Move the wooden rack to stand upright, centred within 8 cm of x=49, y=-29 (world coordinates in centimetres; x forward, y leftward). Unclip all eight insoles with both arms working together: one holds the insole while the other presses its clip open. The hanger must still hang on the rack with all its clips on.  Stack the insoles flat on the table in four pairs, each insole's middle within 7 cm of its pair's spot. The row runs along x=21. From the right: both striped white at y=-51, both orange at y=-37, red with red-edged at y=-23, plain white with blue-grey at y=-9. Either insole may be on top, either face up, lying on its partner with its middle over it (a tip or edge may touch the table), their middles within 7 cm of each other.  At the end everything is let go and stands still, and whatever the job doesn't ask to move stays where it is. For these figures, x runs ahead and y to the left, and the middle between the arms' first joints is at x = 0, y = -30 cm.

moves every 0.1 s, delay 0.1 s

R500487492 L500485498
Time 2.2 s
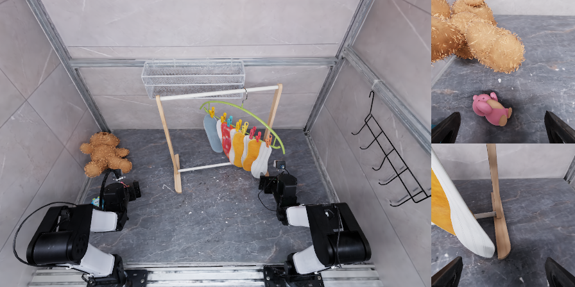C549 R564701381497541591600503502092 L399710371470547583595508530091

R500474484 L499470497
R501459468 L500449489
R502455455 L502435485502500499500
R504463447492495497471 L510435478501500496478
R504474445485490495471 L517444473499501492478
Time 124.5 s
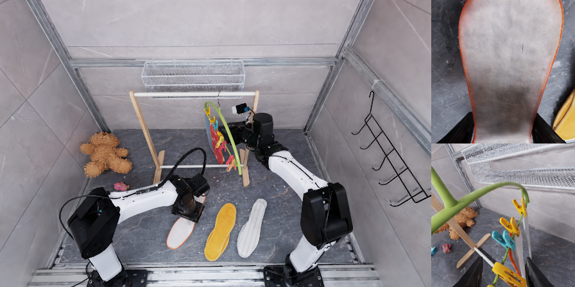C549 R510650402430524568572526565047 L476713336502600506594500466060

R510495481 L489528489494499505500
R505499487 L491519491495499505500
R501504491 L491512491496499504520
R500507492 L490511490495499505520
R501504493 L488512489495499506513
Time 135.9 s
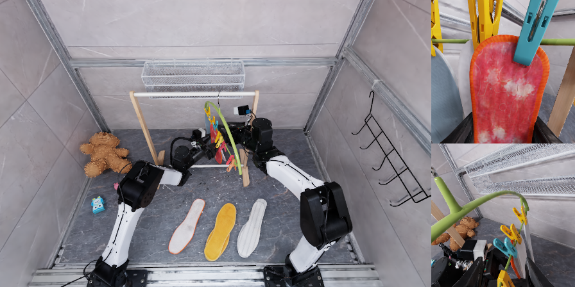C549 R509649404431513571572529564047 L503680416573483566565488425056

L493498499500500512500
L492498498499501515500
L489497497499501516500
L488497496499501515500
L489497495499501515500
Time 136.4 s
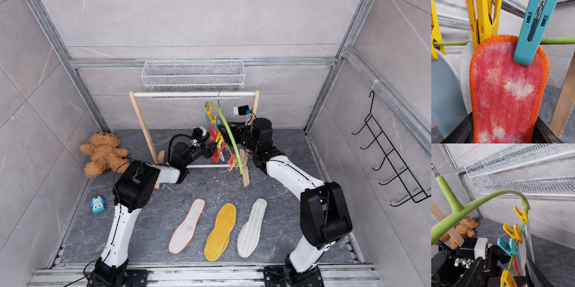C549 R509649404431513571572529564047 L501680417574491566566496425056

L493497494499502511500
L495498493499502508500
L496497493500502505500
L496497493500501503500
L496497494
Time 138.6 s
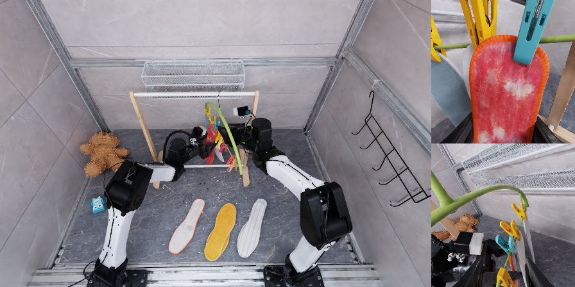C549 R508651403431518571572530562047 L498680415576501565565502424056

R489507516495501495500 L500497500
R488513518495501495500 L500497500
R491512516497501497500 L500497500
R492508515 L500497500
R493503513 L500497500
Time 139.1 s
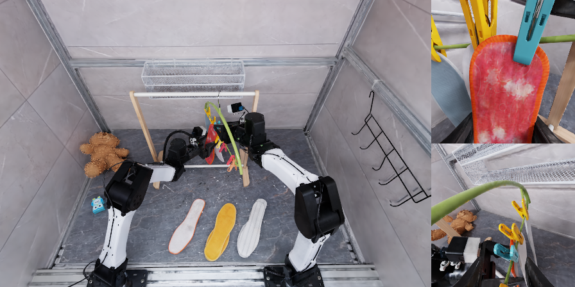C549 R505653407432525569573531560047 L498680415576501565565502424056

R492498513 L500497500
R493498512 L500497500
R495498510 L500497500
R497497508 L500497500
R498497507501500499495 L500498500
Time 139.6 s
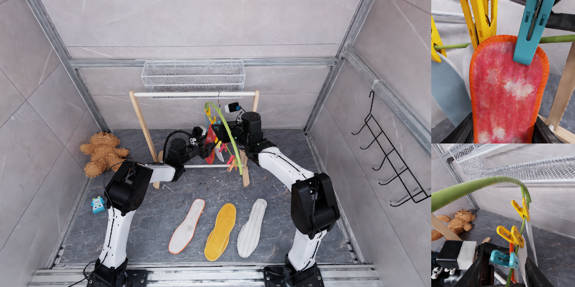C549 R503655409433526569574531560047 L498680415576501565565502424056

R498496507502500499495 L500498500
R498497507502500499491 L500498500
R498498507501500499491
R499499506501500500491
R500499503501500500491
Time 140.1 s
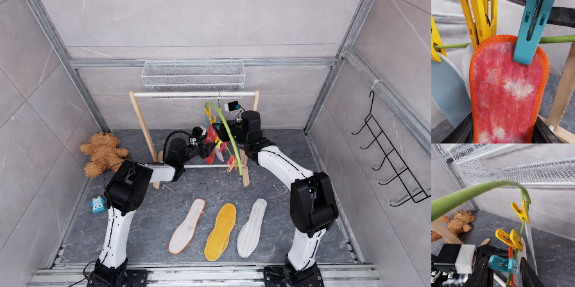C549 R502654410433526570574531560034 L498680415576500565565502424056

R500500501501500500491
R501500501501500500493
R501500501500500500495
hold
hold
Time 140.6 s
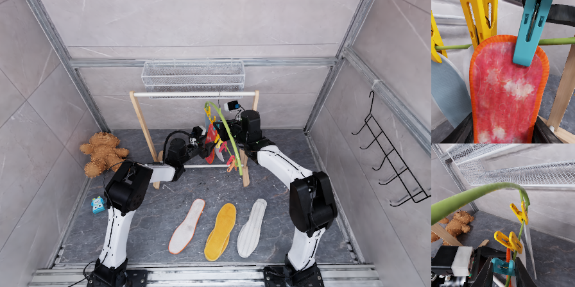C549 R502654411433525570574530560024 L498680415576500565565502424056

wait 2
R502500501500500500495
R503499503500500500495
R504499503500500500491
R504498503500499500491
R502498501500499500492
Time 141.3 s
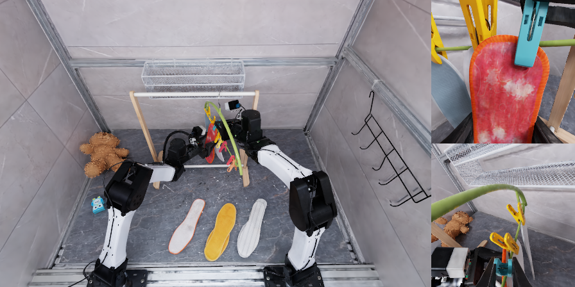C549 R503654412434525571575529559016 L498679415576499566566503424056

R500498499500498500493
R501498499500499500494
R501499499499499500494
R501499499499499500495
R501499499500499500495
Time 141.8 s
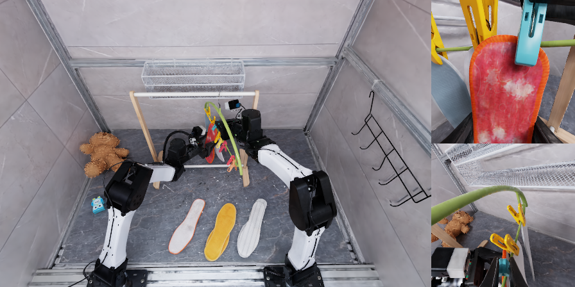C549 R503653412433525570574530560012 L498679415576499566566503424056

R501499500500500500506
hold
hold
hold
hold
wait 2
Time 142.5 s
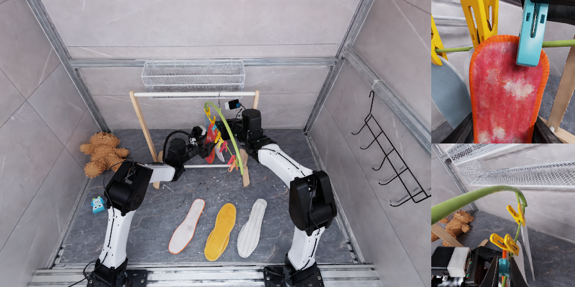C549 R503653412433526570574530560012 L498679415576499566565503424056

hold
hold
hold
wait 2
L498504501501500504500
L495509502503501509500
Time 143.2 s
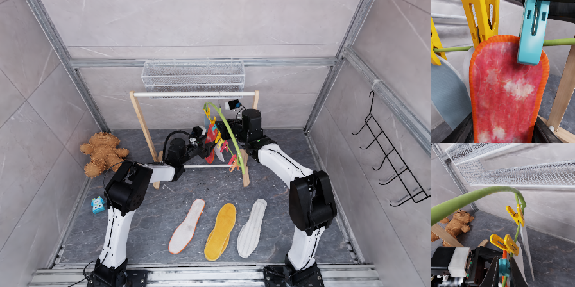C549 R503653412433526570574530560012 L498680415576500566565502424056

L489512503504501516500
L483513504505501521500
R500498499 L478511504505500525500
R500498499 L476508503504500527500
R500497499 L476506500503499529500
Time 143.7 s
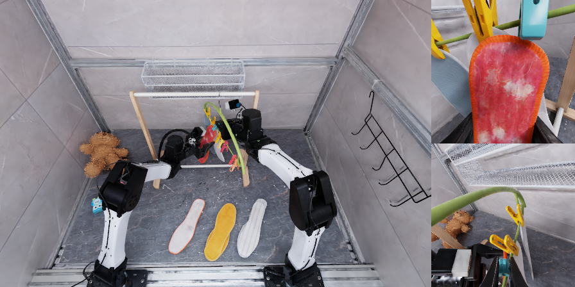C549 R503653412433526570574530560012 L493682416575512565563518425056

R500496499 L477505498503499530500
R500495499 L476506495500497530500
R500495499 L474509492497495530500
R500497499 L474519484491491526500
R500497499 L476527477486489523500
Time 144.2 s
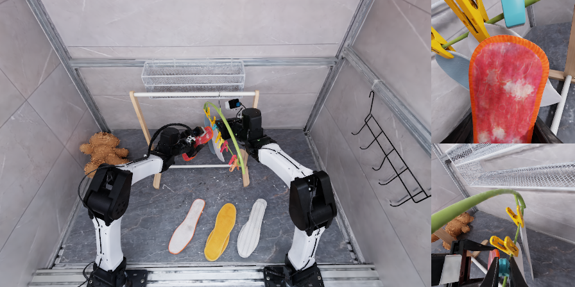C549 R503653412433526570574530560012 L485680413566534567555538426056

R500498499 L479535469481487518500
R500498499 L482545462476486516500
R500498499500500500536 L484550457474485514500
R500498499500500501536 L484549456473483512500
R500498499500500501520 L485539468480486509500
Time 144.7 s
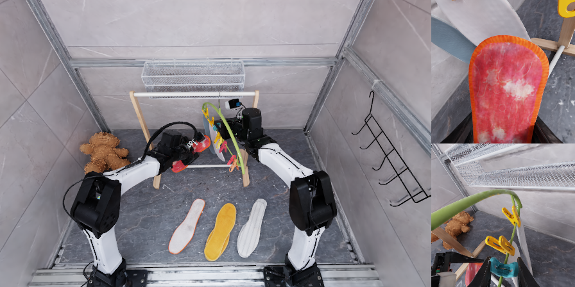C549 R503653412433526570574530560037 L480686401549558565558534426056

R500497499 L486534467481485508500
R500497499 L487533464481485508500
R500497499 L489529467483487507500
R501495500499498503500 L491528463483486507500
R502492501496497505500 L490529460482485508500
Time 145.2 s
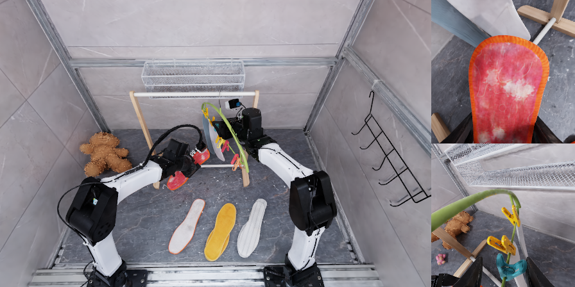C549 R503653412433526570574530560047 L479693389536574557566524428056

R502491502496497505500 L490528462483486508500
R502495497495498504500 L491528458483486508500
R501505490495498501500 L490528456482484508500
R501508488495498500500 L489526458484485508500
R504506485497499501500 L490526456483485509500
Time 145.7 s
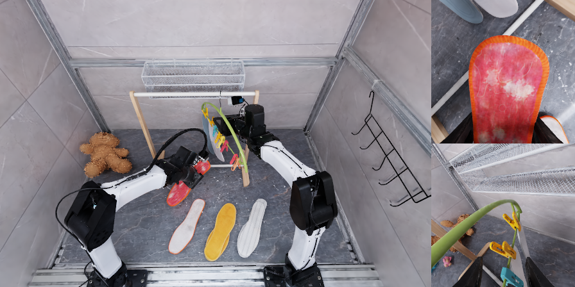C549 R504649413432524569572534560047 L480698375524585547574515434056

R507505482498501502500 L489526454482484510500
R507504484 L488525457483485510500
R509500486501502502500 L489524456483484510500
R510498488502503502500 L489523455483484510500
R511500489502503502500 L489521459485485510500
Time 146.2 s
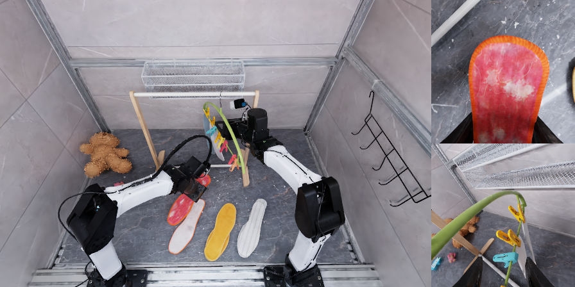C549 R506649407431525569572536559047 L480704359514593533582509443056

R512499491503503500500 L490522460485486510500
R513499493504502498500 L489523464486486510500
R513500493504501497500 L490523468487488510500
R509503495503501497500 L490527476488490509500
R506505497502501497500 L490530482490493509500
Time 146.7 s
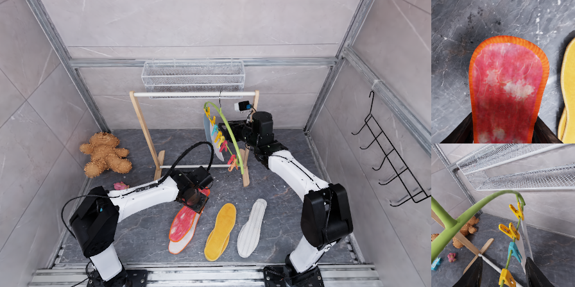C549 R510647404433522571573535559047 L481706346506597522588505453056

R503507499 L490532486491494508500
R502508499 L490529487492496508500
R502508499 L490528488493498507500
R502508499 L491528490494499507500
R502506499 L491530492495499507500
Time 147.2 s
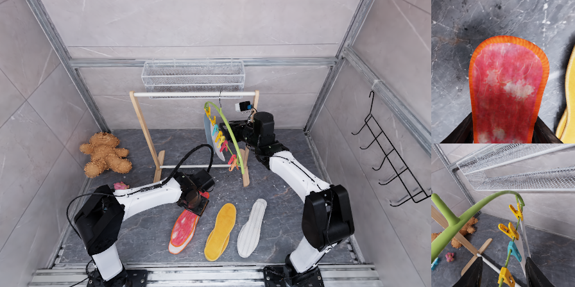C549 R511648403433522571574533559047 L480710344504598518591505458056

R501502499 L492530493495499507500
L491530493495499507500
R501498499 L491527493495499507500
L491524493495500507500
L491522493495500507500
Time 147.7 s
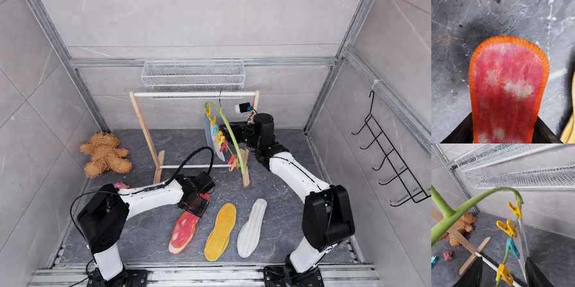C549 R511649403434523571574532559047 L481713344503598518591505458056

L490521492495500507500
L490521492495500507500
L490521492495500507500
L491518492496500506500
L493510495498500504500
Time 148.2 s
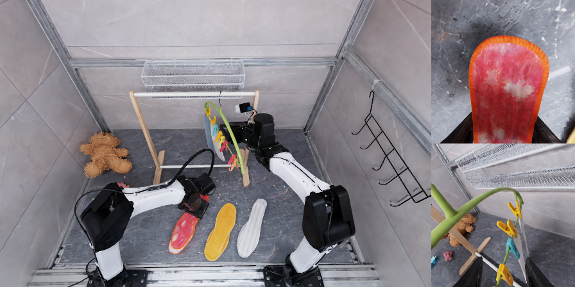C549 R511648403434523571574532559047 L479717343500599515590506458056

L497503498
hold
hold
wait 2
L499500501501499500522
L499500501501499500522
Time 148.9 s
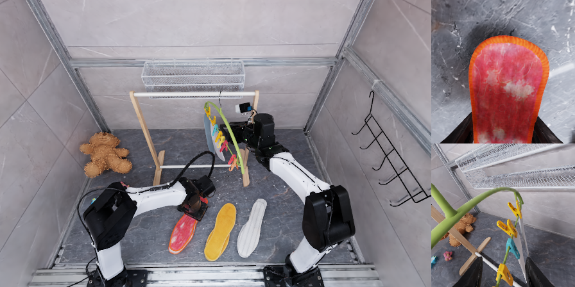C549 R511648403434523571574532559047 L478719342498599514590508458060

L499491500501499500527
L500482499501499500514
L501471498501500500508
L502460498
L503452499
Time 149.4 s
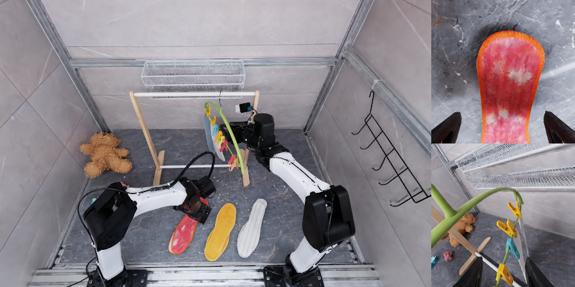C549 R511648403434523571574532559047 L478717342496599513590510458090

L502451498502499498500
L499463497
L497476497
L496486497
L498487499
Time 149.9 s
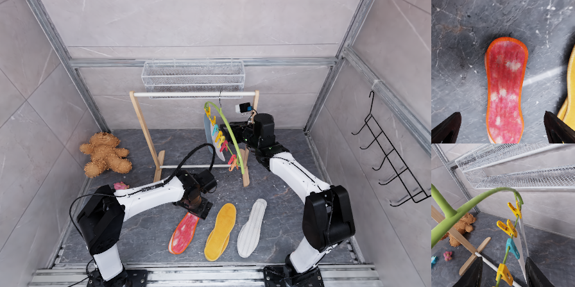C549 R511648403434523571574532559047 L479707341496599514591509459090

L500487500
L501487501
L502487502502500497500
L502489502
L501494501
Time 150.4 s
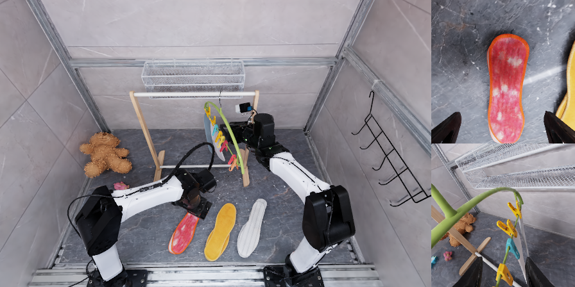C549 R511648403434523571574532559048 L478705341497599514591509459090

hold
hold
L500502500
L500502500
L501502500
L501502500
L501502500
L501502500
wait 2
L508506509501500496500
L515510518503500492500
L523514528506501487500
L528517536507502484500
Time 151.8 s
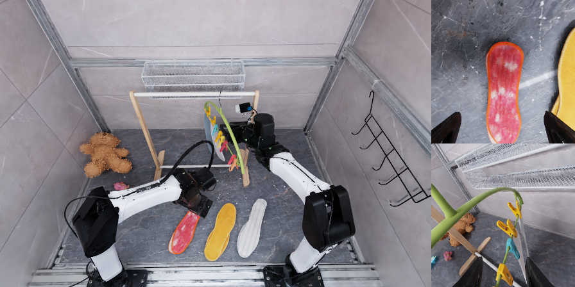C549 R511648403434523571574532559048 L481704343502598517591506459090

L525518534507502485500
L525517535508503484500
L526515537510504483500
L524512533509504484500
L524509537511504483500
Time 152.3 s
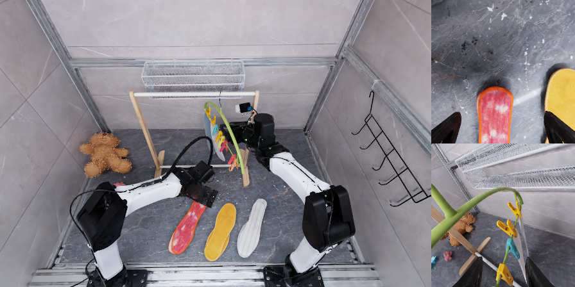C549 R511648403434523571574532559048 L489707356520594528591493458090

L524507539513504482500
L519506532511504485500
L518504536514505484500
L519500539516506482500
L517497544519506481500
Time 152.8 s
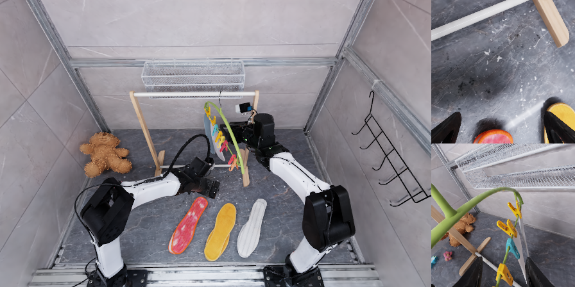C549 R511648403434523571574532559048 L494709369537584539587483455090

L515494546521506480500
L512488544524507480500
L510483541526508480500
L507477538527508481500
L505473535528508482500
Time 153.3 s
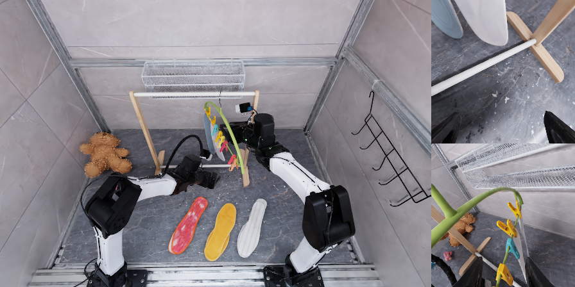C549 R511648403434523571574532559048 L496708385554564555582477447090

L501470531530507484500
L497469526531507485500
L492468521531507486500
L489466517532507487500
L487464512532506489500
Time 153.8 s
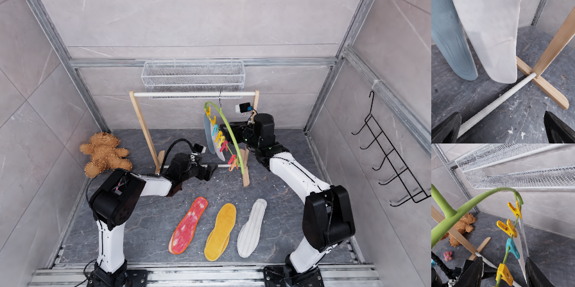C549 R511648403434523571574532559048 L493700396565536567576482437090

L487464507532506490500
L489468502527505492500
L491474498523505494500
L495482496516504496500
L498489495511504498500
